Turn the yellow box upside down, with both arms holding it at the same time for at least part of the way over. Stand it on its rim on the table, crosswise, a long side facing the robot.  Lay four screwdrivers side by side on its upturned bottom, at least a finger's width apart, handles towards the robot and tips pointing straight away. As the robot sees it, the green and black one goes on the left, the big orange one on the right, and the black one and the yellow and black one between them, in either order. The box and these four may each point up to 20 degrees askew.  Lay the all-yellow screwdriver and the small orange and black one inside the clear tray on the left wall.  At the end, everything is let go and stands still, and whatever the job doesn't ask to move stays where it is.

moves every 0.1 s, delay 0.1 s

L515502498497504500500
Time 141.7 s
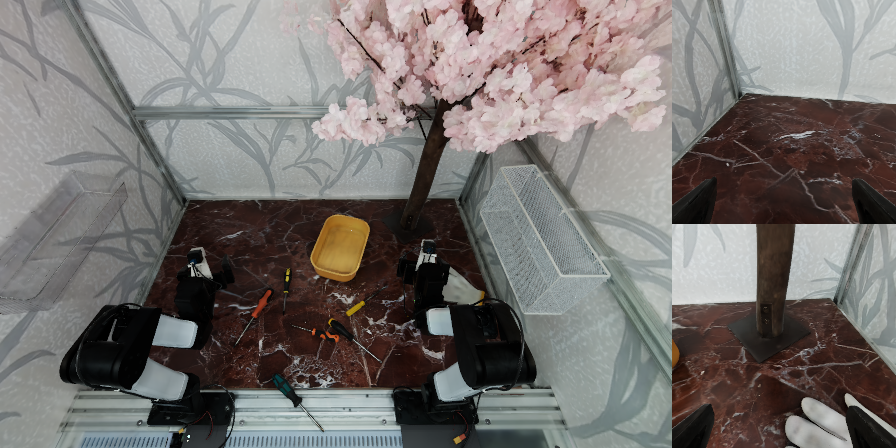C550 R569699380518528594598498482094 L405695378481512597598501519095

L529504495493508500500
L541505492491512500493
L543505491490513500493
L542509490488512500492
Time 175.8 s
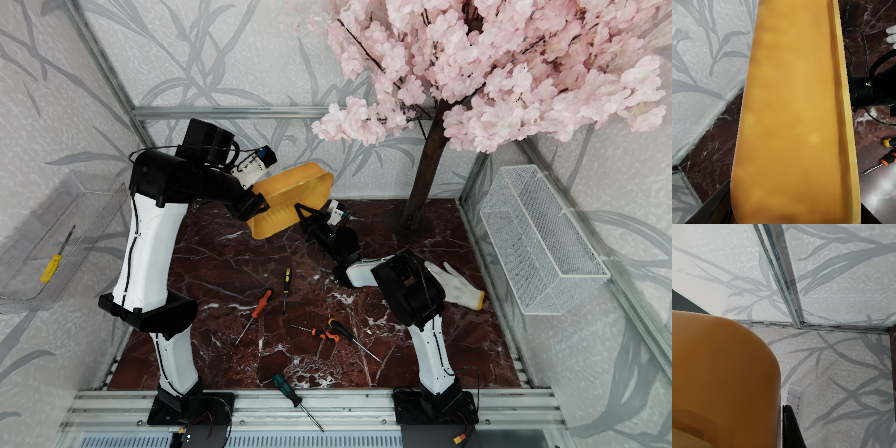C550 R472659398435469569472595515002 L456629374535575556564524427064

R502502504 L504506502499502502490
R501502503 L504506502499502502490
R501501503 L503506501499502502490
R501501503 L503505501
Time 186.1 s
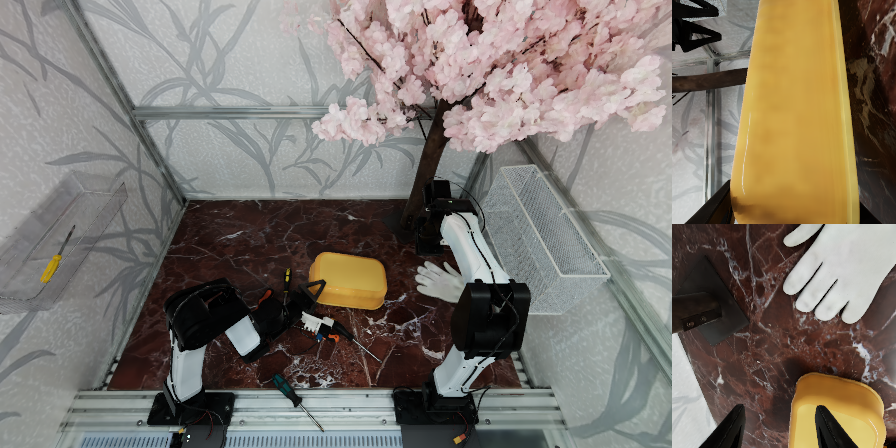C550 R563683379502595532493532406049 L491703360572513568483599499064

L500507499498500503490
L499507500498500503490
L499507499498500503490
L499507499498500503490
L499507500498500503490
L499507500498500502490
L499507500498500502490
L501513503490498506520
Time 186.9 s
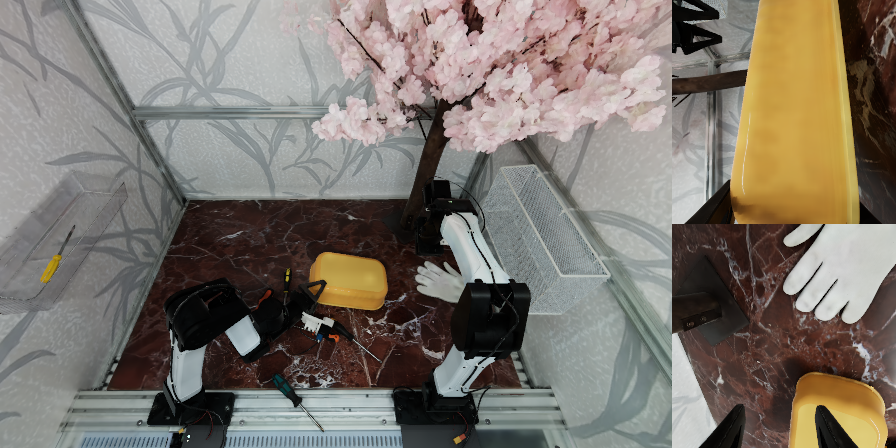C550 R563683379502595532493532406049 L491703360572513568482598500064

L503517506483497510520
L502515510478495511520
L505490519482491504508
L500493516480489504510
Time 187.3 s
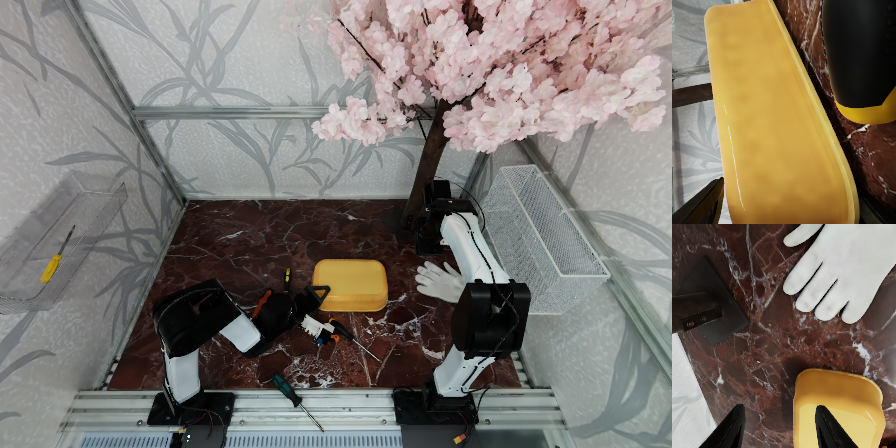C550 R563683379502595532493532406049 L493714358569541560463591481087

L496495513480488504507
L486496503483488503500
L477497494486489502500
L470496487490490500500
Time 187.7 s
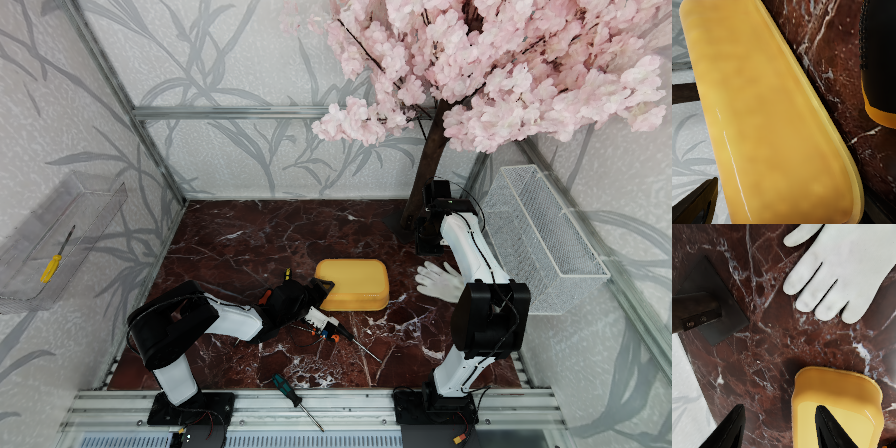C550 R563683379502595532493532406049 L492715358563556554456583465093

L468495485493490500500
L475477488493491500500
L483460492492492501500
L488459486488494502493
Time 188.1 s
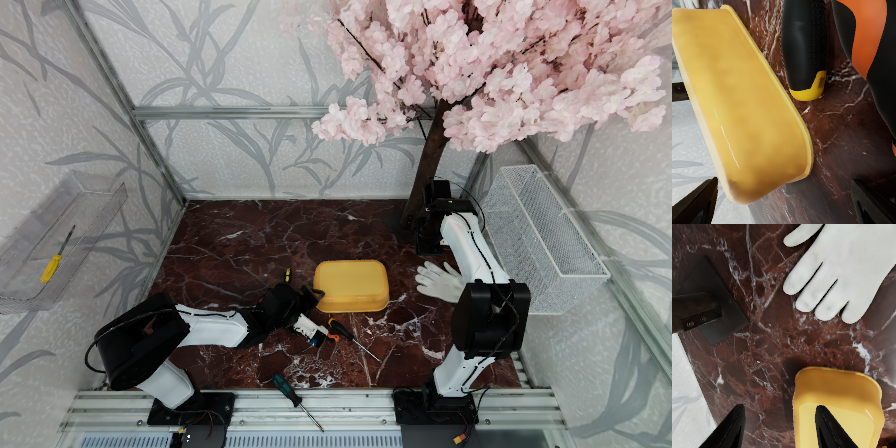C550 R563683379502595532493532406049 L483716348556569545448572455094

L494457483487495500493
L501455484488494497491
L505453486489494495495
L508454487490493495492
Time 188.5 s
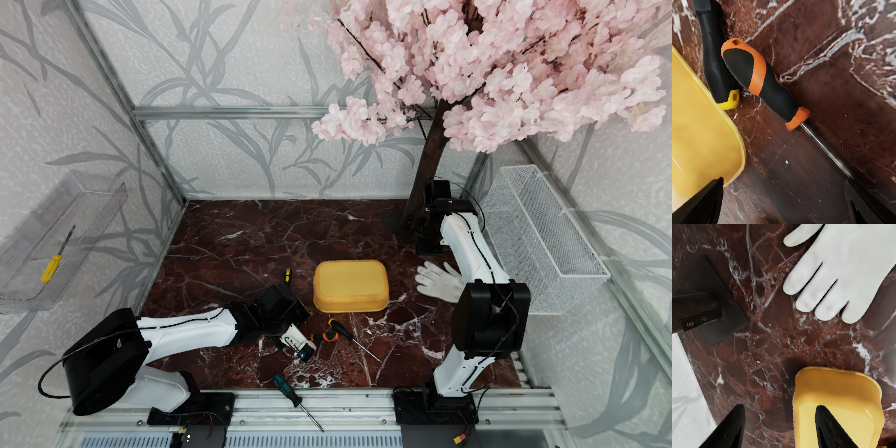C550 R563683379502595532493532406049 L474718332542588521434546440083

L510456487491493496494
L513457488492492497491
L514460489493492497494
L515463489493491498491
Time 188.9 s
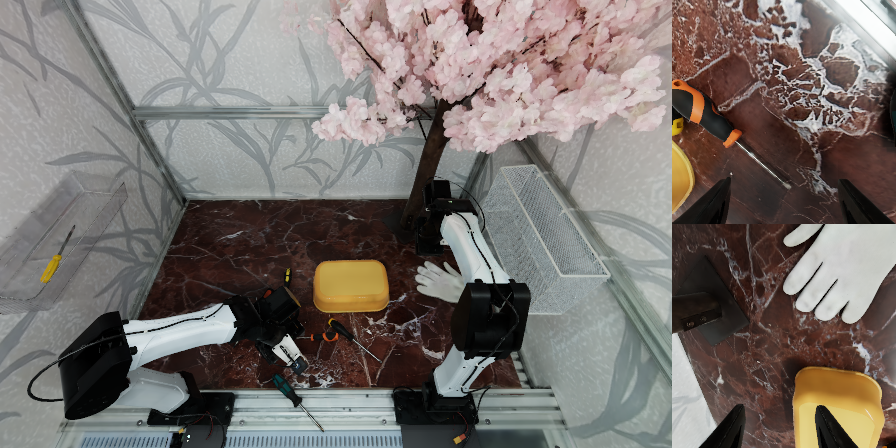C550 R563683379502595532493532406049 L469716319529596501429522434074

L515469489493490500494
L517473488494490501492
L518476488495490502494
L522478501501490496500
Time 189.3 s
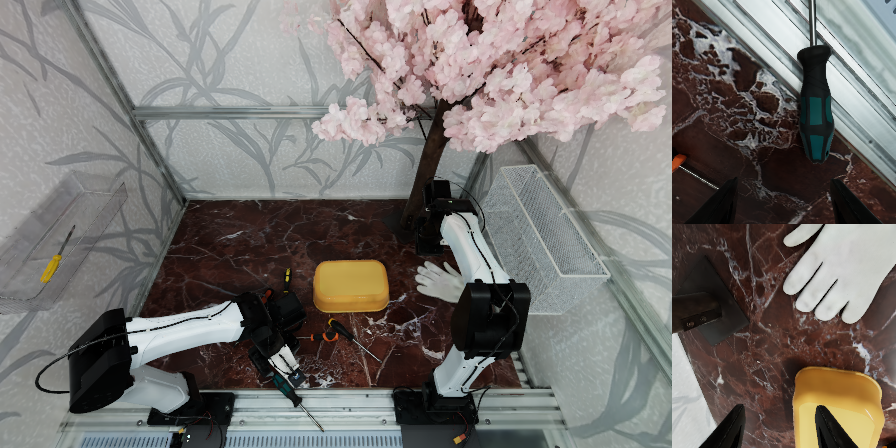C550 R563683379502595532493532406049 L463713304509597478428491432062

L525480504503490495494
L527482507504490494494
L530484506505491494500
L533486512507491491500
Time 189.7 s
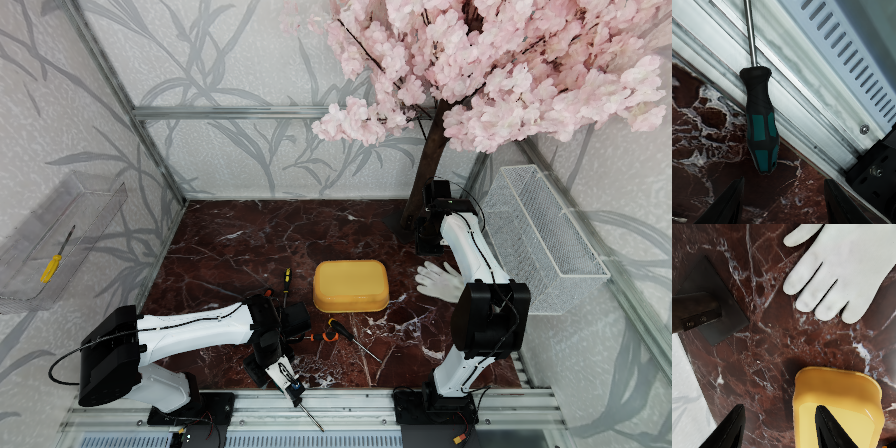C550 R563683379502595532493532406049 L459711296496594467432473432056

L533487514508491490495
L535488516509492489495
L536489516510492488500
L536491517511493487500
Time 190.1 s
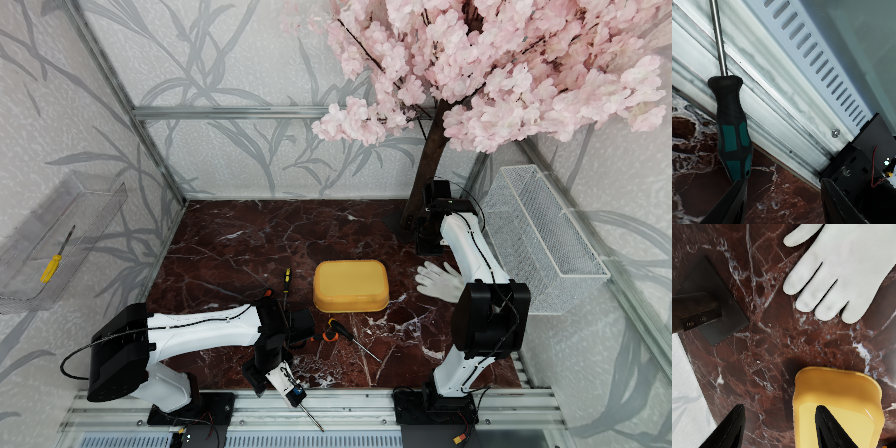C550 R563683379502595532493532406049 L457710292488592462436464433052

L536492518511493487500
L537492518511493487500
L538493518511493486500
L538494520512494485500
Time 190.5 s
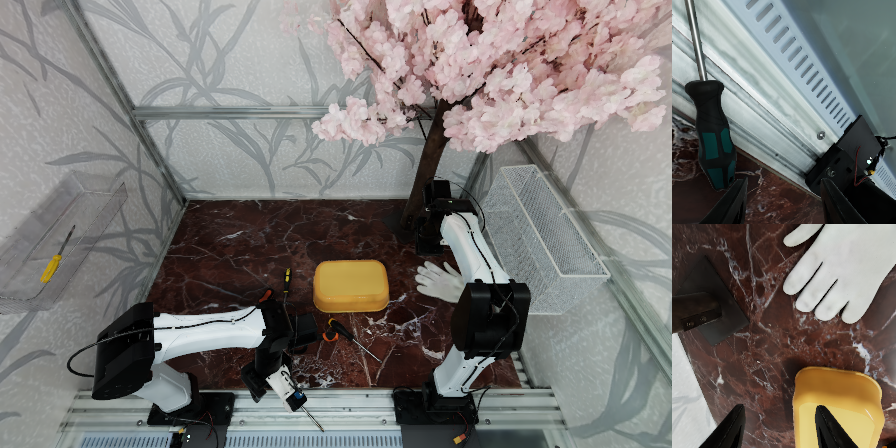C550 R563683379502595532493532406049 L456709289484590459439458433052

L538494522513494483500
L539495524513494482500
L540495525514494482500
L540496526514495482500
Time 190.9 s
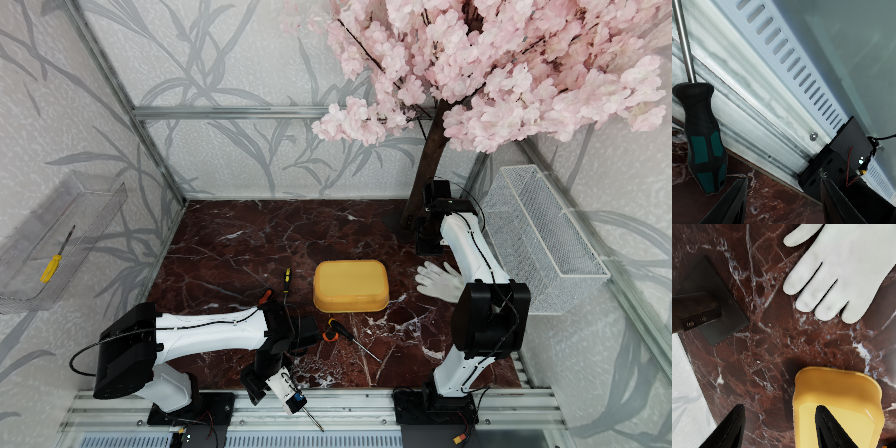C550 R563683379502595532493532406049 L455708288482589458440456433052

L540496526514495482500
L538497525513496482500
L533499522512497484500
L527501518510498486500
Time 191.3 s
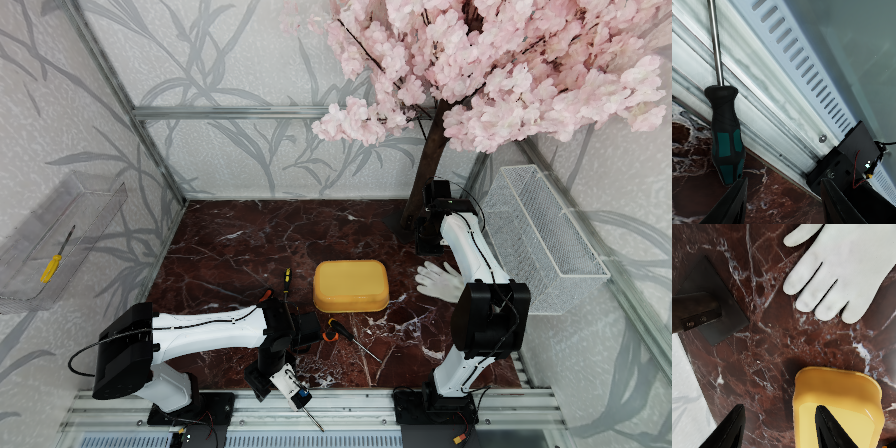C550 R563683379502595532493532406049 L459707290488591461440462430052

L523502514507499488500
L519503510505500491500
L515503507503500493500
L511502505502500495500
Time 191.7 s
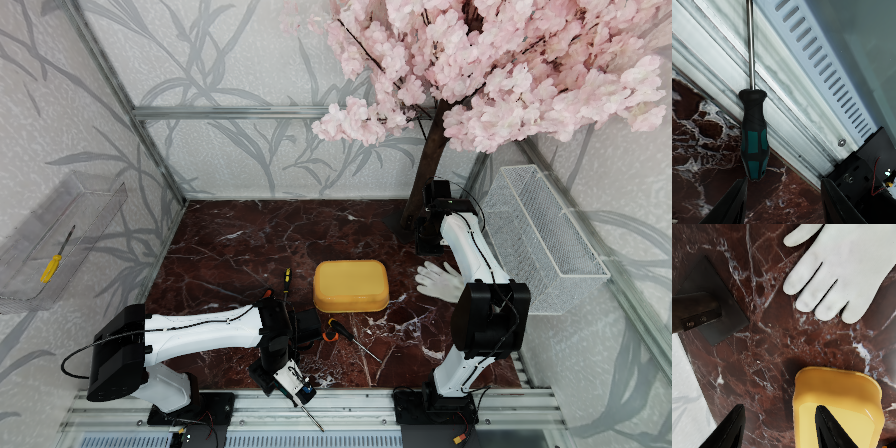C550 R563683379502595532493532406049 L464707293495594467438472427052

L508501503501500496500
L504501501
hold
hold
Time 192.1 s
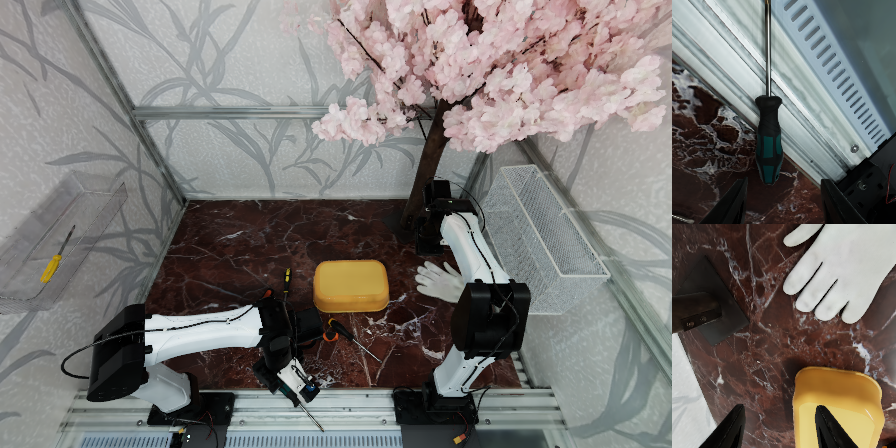C550 R563683379502595532493532406049 L466708294499595469437475426052

L498500499
L498500499
L498500499
L498500499
L498500499
L498500498
L498500498
L498500498
L498512498
L498522499
L499528499
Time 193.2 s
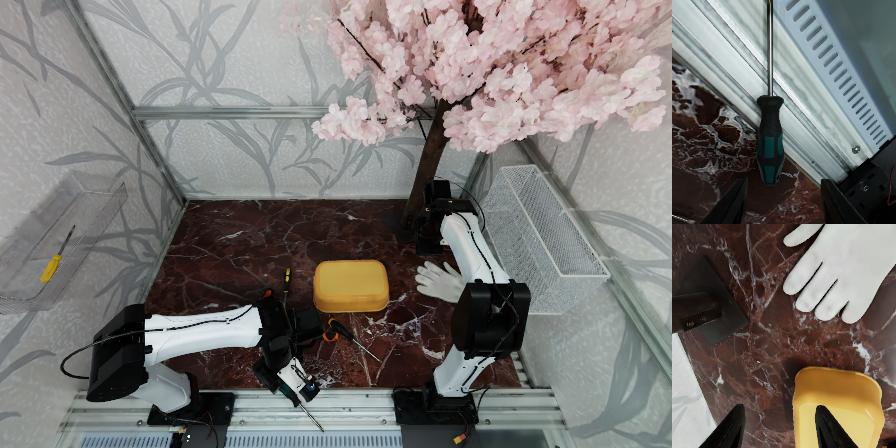C550 R563683379502595532493532406049 L465710294498595468437474426052

L502528501
L505526502501501499500
L505523502
L504520502
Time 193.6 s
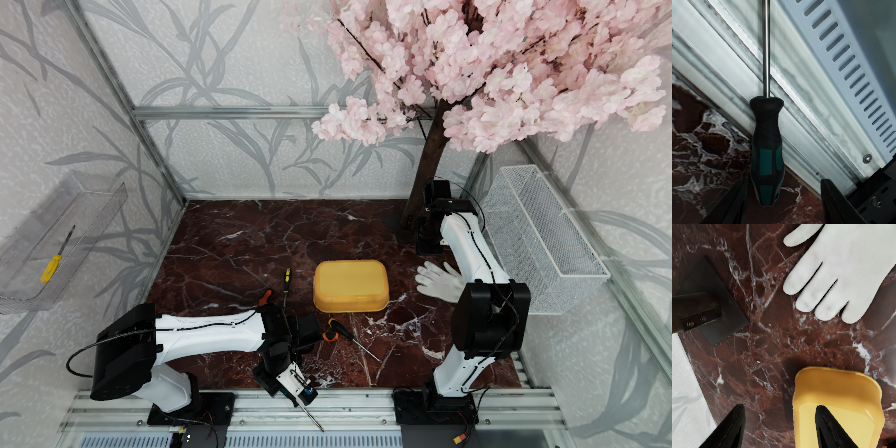C550 R563683379502595532493532406049 L465716294499595468437475426052

L503518502
L502515501
L502514501
L501515501
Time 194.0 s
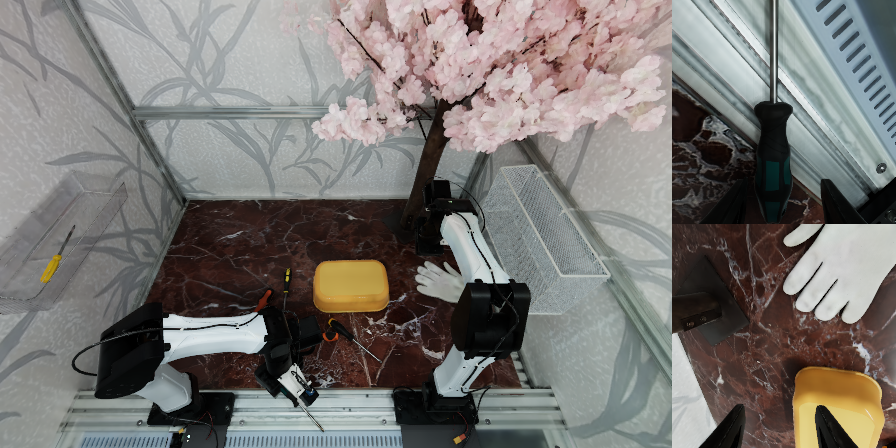C550 R563683379502595532493532406049 L465719294500595469437476426052

L500516501
L499515501
L500512501
L500509501
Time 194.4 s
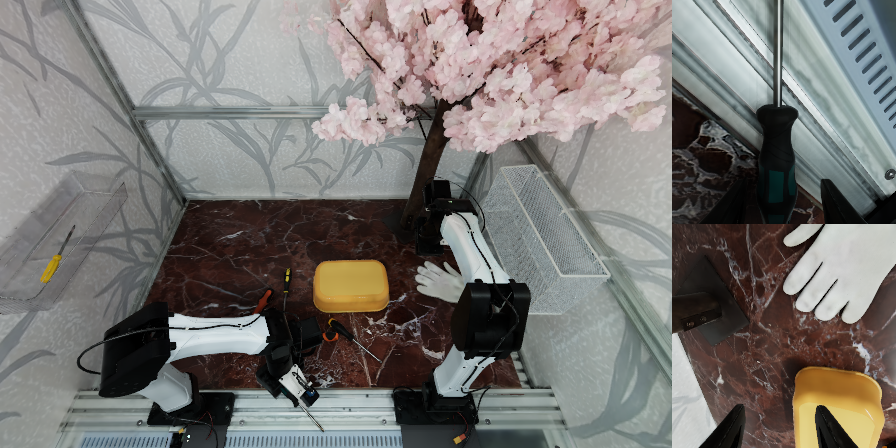C550 R563683379502595532493532406049 L466721294500595469437476426052

L499508501
L498508500
L498508500
L498507500
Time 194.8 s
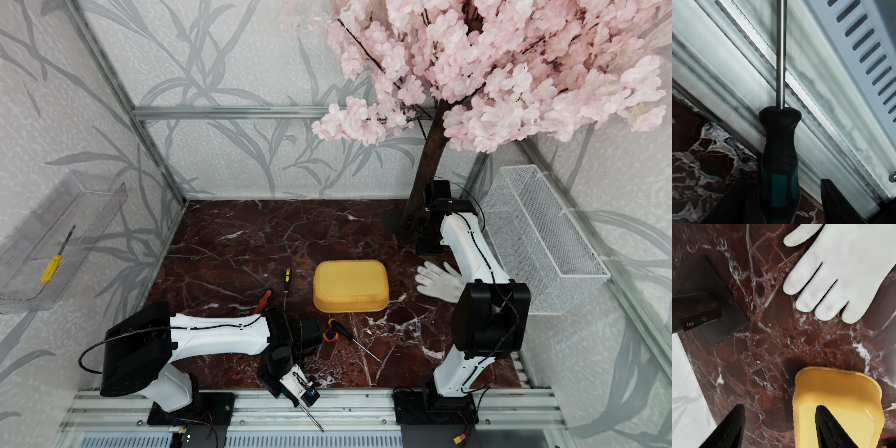C550 R563683379502595532493532406049 L466722294500595469437476426052

L499504501
hold
hold
hold
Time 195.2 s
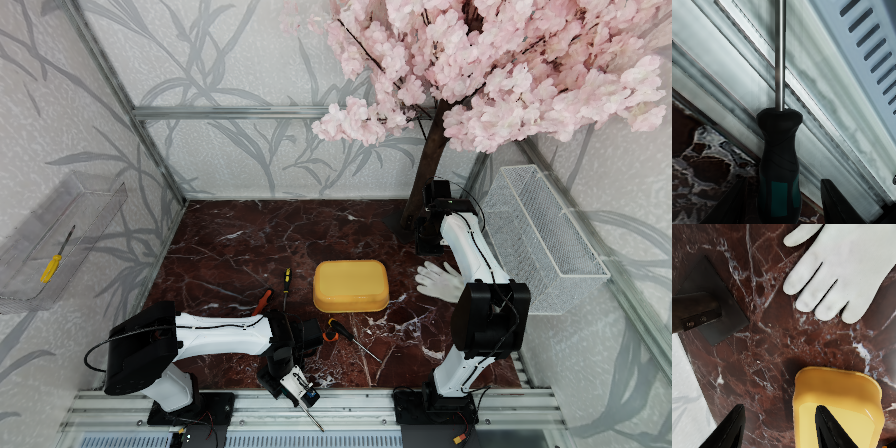C550 R563683379502595532493532406049 L466723294499595469437475427052

hold
L500500500500500500460
L500500500500500500460
L500500500500500500466
L499500499500500500471
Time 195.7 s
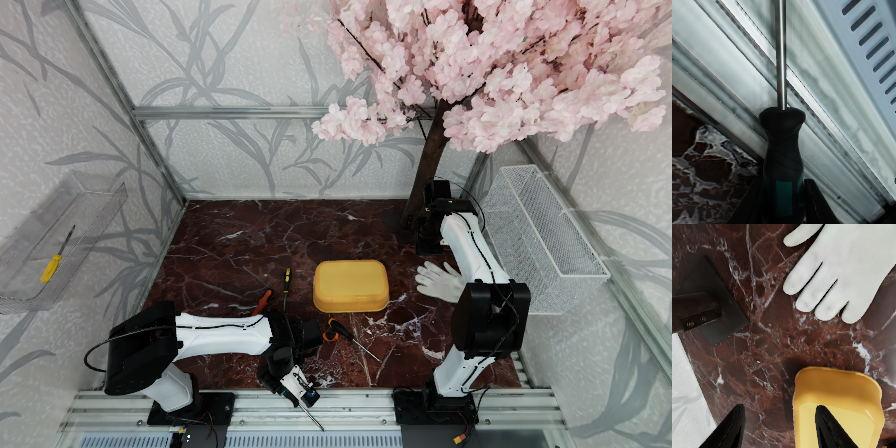C550 R563683379502595532493532406049 L466723294499595469436476427030

L499500500500500500471
L499500500500500500471
L500476501
L502451502500499500490
L504437508502493501490
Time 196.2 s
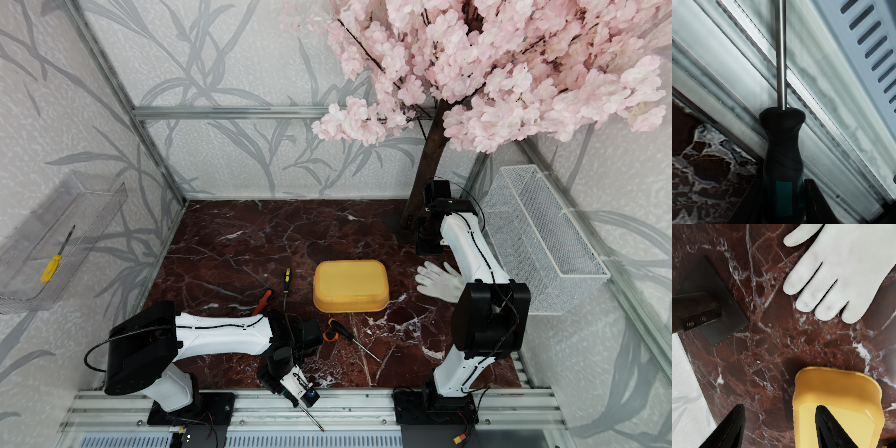C550 R563683379502595532493532406049 L465720294497595469437474427030

L507432513503488500490
L502450516503481504490
L498467518503476508490
L499478520503473509490
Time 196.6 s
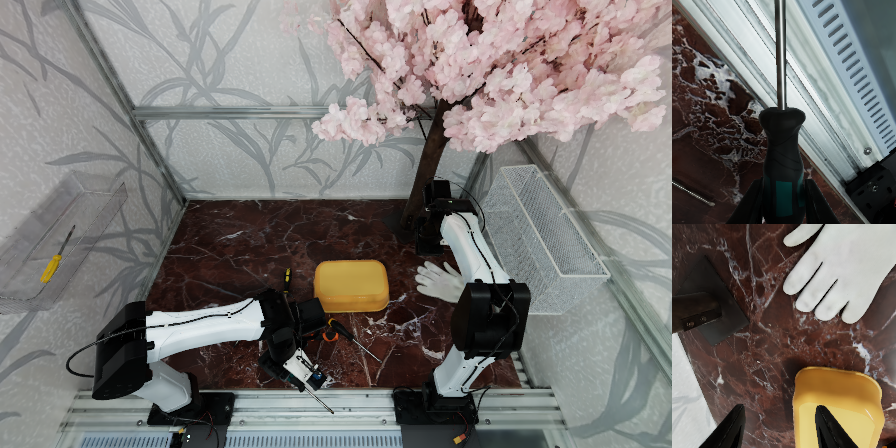C550 R563683379502595532493532406049 L469704300503596473447479418030

L504482523504471508490
L507485525504470507490
L509485526505470506490
L509485526505470505490
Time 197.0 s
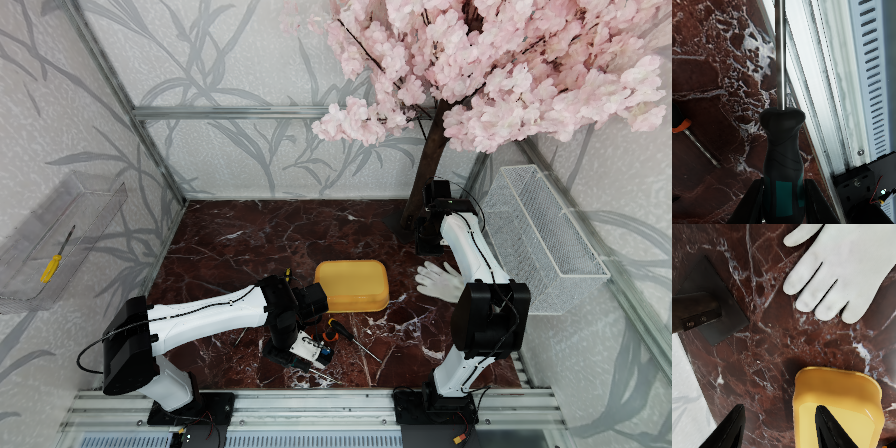C550 R563683379502595532493532406049 L471701307502597478473479406030

L510485526506470504490
L510486526506470504490
L510487527506470504490
L511488528506470503490
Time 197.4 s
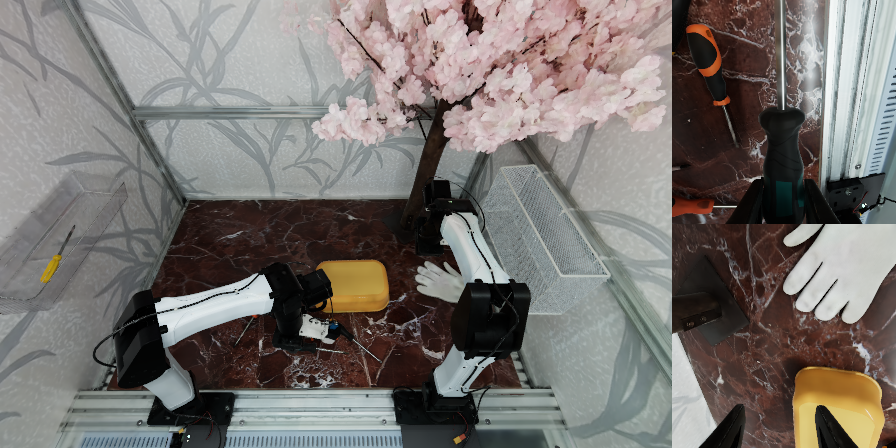C550 R563683379502595532493532406049 L473698314503598483497483401030

L510489528506469503490
L510489528506469502490
L511489528506469502490
L511490528506469502490
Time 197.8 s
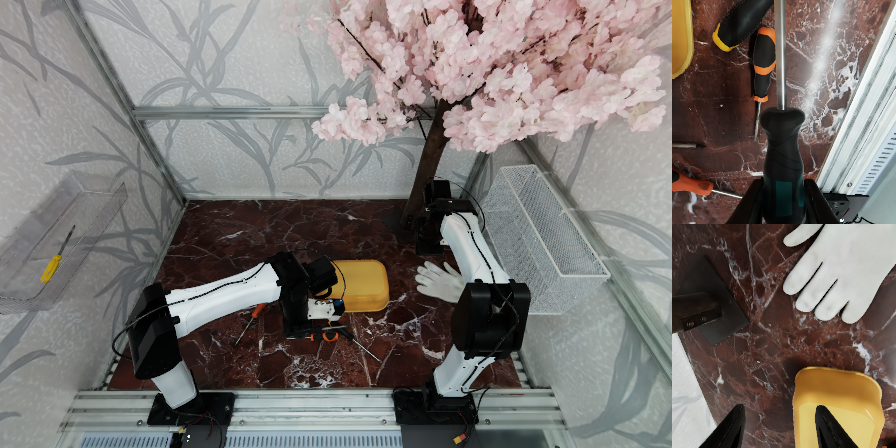C550 R563683379502595532493532406049 L476697321504599489525488404030

L511490529506469502490
L511491529506469501490
L510491529507469501490
L510492529507469500490
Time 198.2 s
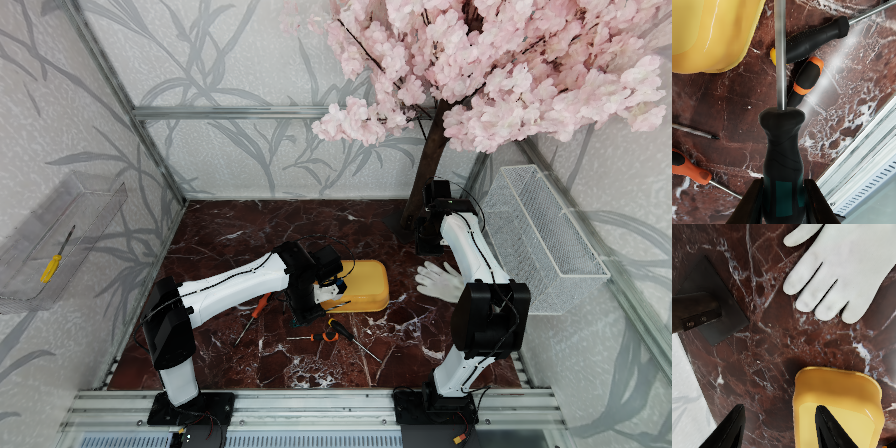C550 R563683379502595532493532406049 L480696329504600494551493414030

L511492529507469500490
L511493530507469500490
L511493530508469500490
L510494530508469500490
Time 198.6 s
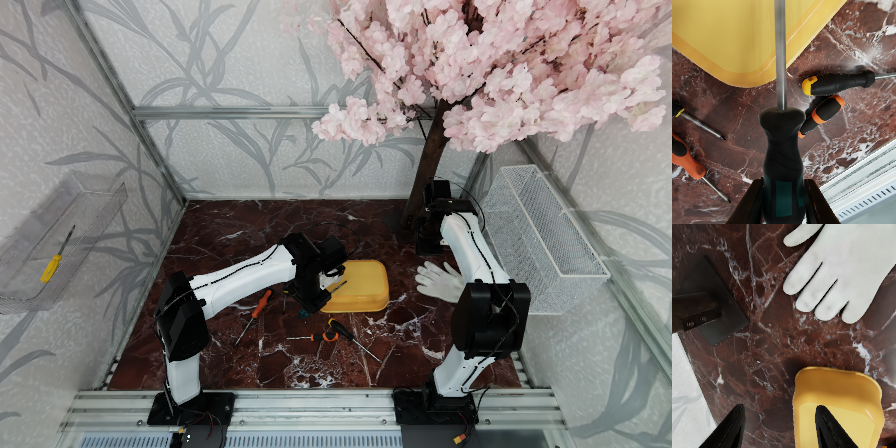C550 R563683379502595532493532406049 L484696336504600500572497431030

L509494530508468499490
L510495531508468499490
L510496531508468499490
L510496532509469498490
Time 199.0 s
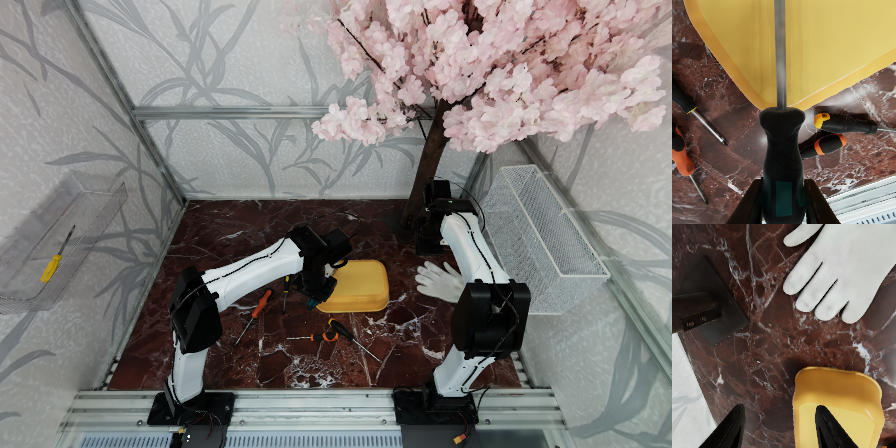C550 R563683379502595532493532406049 L488697345502600506590500457030

L509497531509469498490
L509499532509468498490
L510501533509468497490
L507500525508476498490
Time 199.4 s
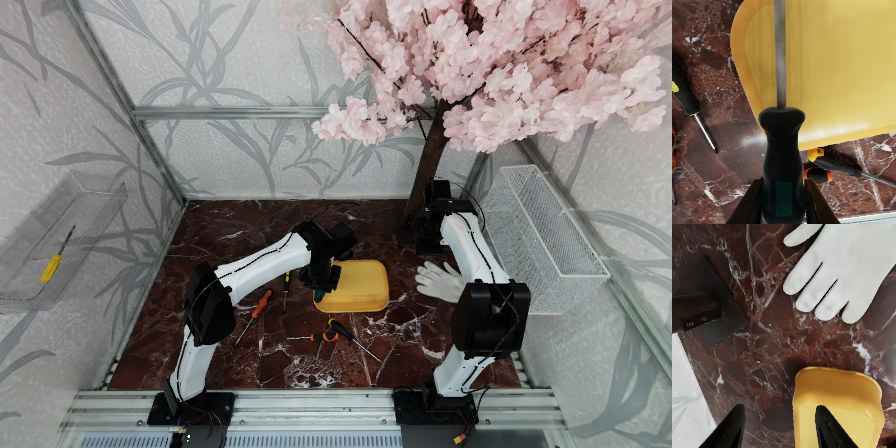C550 R563683379502595532493532406049 L491699352501599512599501484030

L505503519507482498490
L505503516507487498490
L506505516507489498490
L505507514506491499490
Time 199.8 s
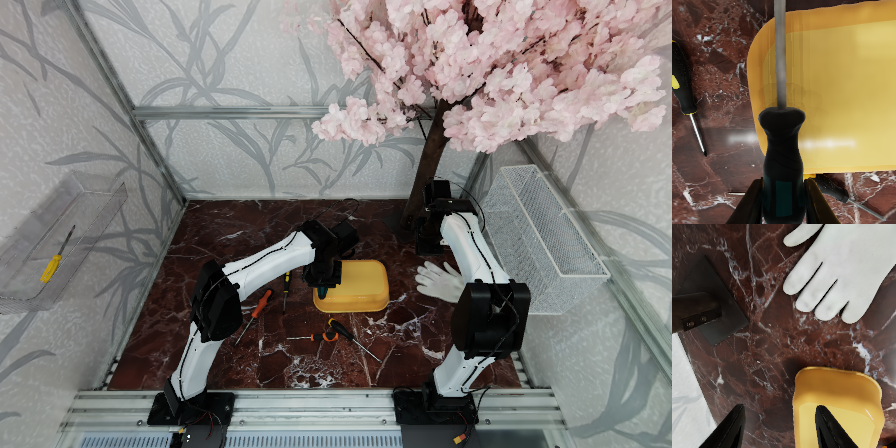C550 R563683379502595532493532406049 L492701355499599513600501496030

L502508512505493499490
L501508510504495500490
L500508509504496500490
L502506509505497499490
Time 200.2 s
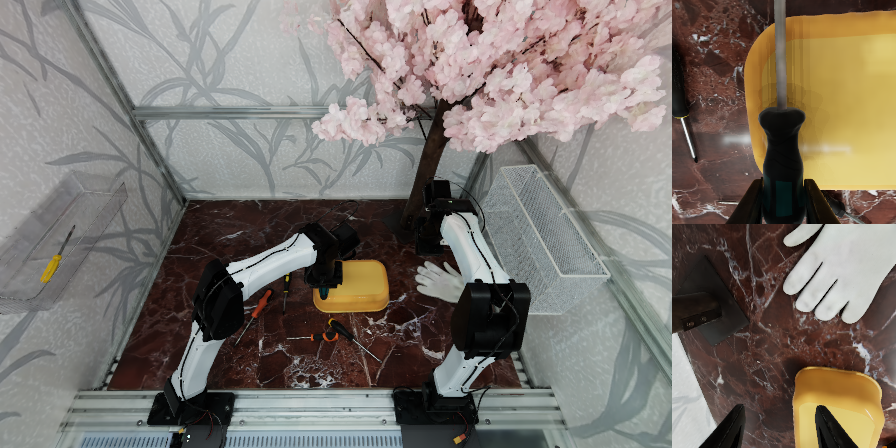C550 R563683379502595532493532406049 L493704356499599514600501501030

L501505508505497500490
L501502508505497500490
L502502506504498499490
L501502505503498499490
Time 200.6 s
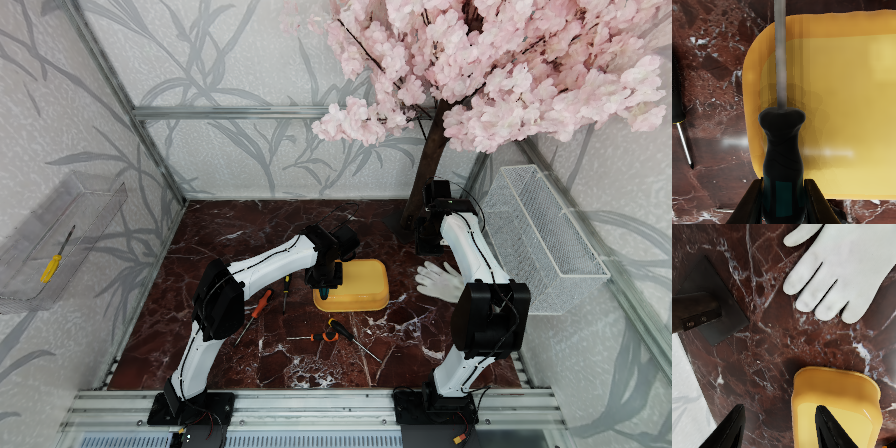C550 R563683379502595532493532406049 L493706357499599516600501502030

L501502504503498499490
L501501504
L501501504
L501501503
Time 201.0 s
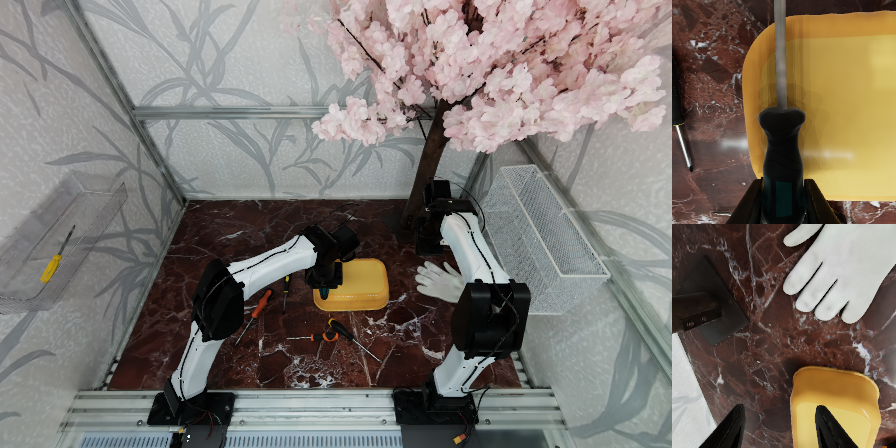C550 R563683379502595532493532406049 L493706357499599517600501502030

L501501503
L501501503
hold
hold
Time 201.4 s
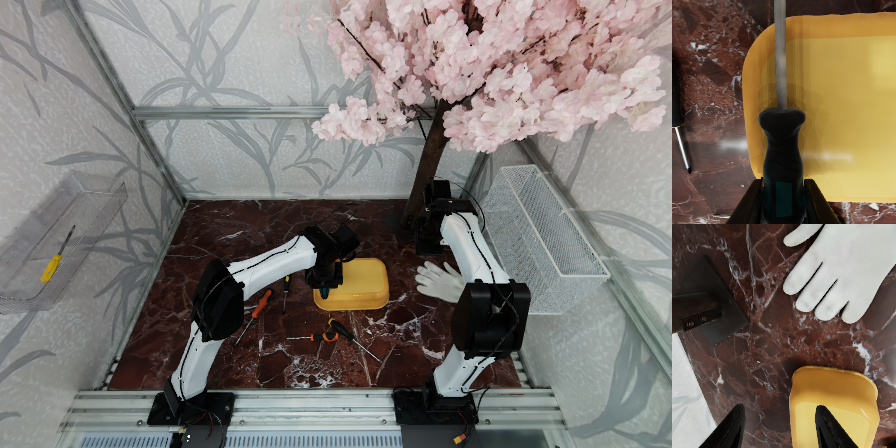C550 R563683379502595532493532406049 L493706358499598518600500503030

hold
L500497501
L500494501
L501494505
L501494508
L501494511
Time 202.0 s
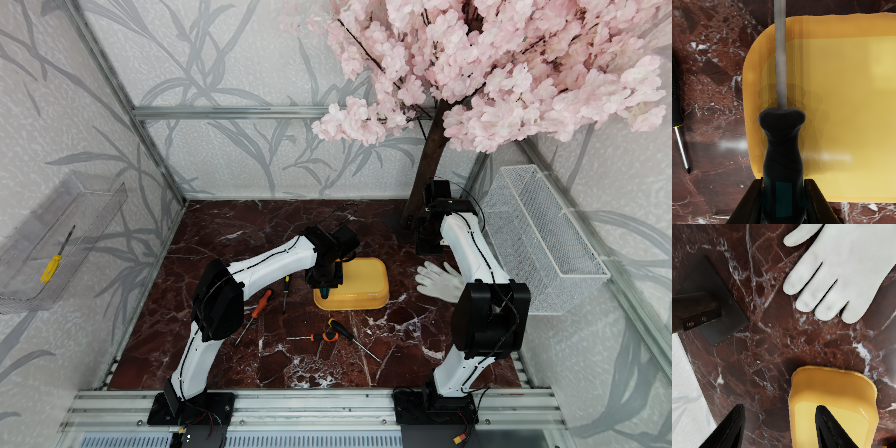C550 R563683379502595532493532406049 L493706358499598518600500503030

L501495512
L501498509
L501500505
L501500504
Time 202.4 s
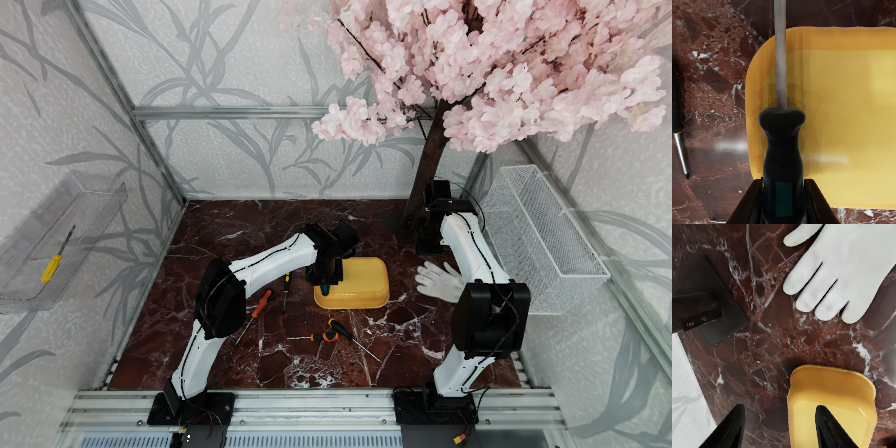C550 R563683379502595532493532406049 L493706360499598518600500505030

L500500503
L500500503
L500500503
L500501503
L500500503
L500500503
L501500502
L500500502
hold
